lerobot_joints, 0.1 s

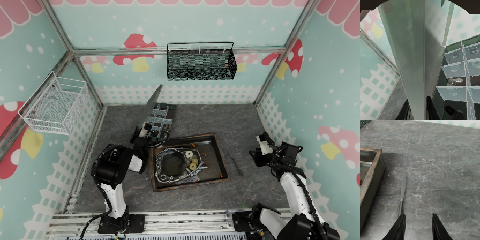R joints -24 60 35 -22 -29 -26, 294 -343 140, 73 21 -65, 26 -96 -2, 34. L joints -15 112 35 73 -31 32, 454 274 122, 96 28 -8, 19 -80 -56, 16. Camera -86 55 886, 62 -2 -79, -1 -100 1
{"right_j1.pos": -23.8, "right_j2.pos": 60.0, "right_j3.pos": 35.5, "right_j4.pos": -22.5, "right_j5.pos": -29.3, "right_j6.pos": -26.3, "right_grip.pos": 37, "left_j1.pos": -15.2, "left_j2.pos": 111.9, "left_j3.pos": 34.7, "left_j4.pos": 72.8, "left_j5.pos": -31.2, "left_j6.pos": 32.4, "left_grip.pos": 17}

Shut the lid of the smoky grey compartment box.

{"right_j1.pos": -23.8, "right_j2.pos": 60.0, "right_j3.pos": 35.5, "right_j4.pos": -22.5, "right_j5.pos": -29.3, "right_j6.pos": -26.3, "right_grip.pos": 38, "left_j1.pos": -14.8, "left_j2.pos": 112.3, "left_j3.pos": 34.3, "left_j4.pos": 68.8, "left_j5.pos": -31.6, "left_j6.pos": 32.6, "left_grip.pos": 12}
